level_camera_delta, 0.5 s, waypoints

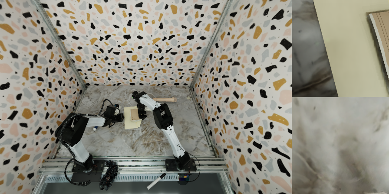R -24 870 520, 2 100 -1, 16 -1 -99, 93. L -187 869 486, 45 74 50, 88 -45 -12, 0. Camera 883, 1 77 64, 100 -1 0

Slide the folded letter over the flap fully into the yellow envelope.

R499497500500499501501 L505499500499500500500
